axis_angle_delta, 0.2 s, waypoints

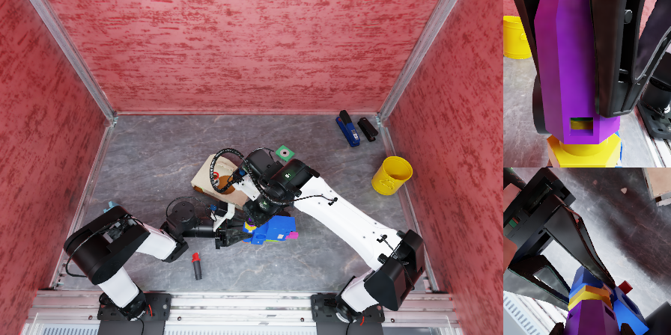R 203 -37 202, -1 35 -94, 67 -69 -27, 31. L 191 -20 139, -1 -100 -7, -98 -1 19, 36. Camera -83 -38 924, 52 1 -85, 1 -100 -1

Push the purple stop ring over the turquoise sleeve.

right position: -0.4 -0.2 -0.8; rotation: -0.76 0.65 -0.01 1.5; gripper: 0.0
left position: 0.2 -0.2 1.2; rotation: -0.58 -0.80 0.14 2.7; gripper: 0.0
